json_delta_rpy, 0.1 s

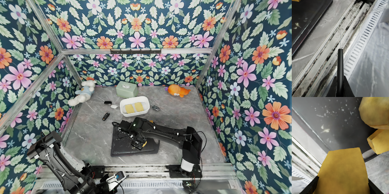R 141 -36 135, 7 -8 -99, 87 -48 10, 65. L -58 85 92, 32 -57 -76, -87 -50 1, 9. Camera -112 -63 889, 63 0 -78, -1 -100 -1

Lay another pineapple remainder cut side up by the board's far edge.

{"right": {"position": {"x": 2.2, "y": 12.8, "z": 0.7}, "rotation": {"roll": 2.1, "pitch": -2.7, "yaw": -2.4}, "grip": 0.67}, "left": {"grip": 0.01}}
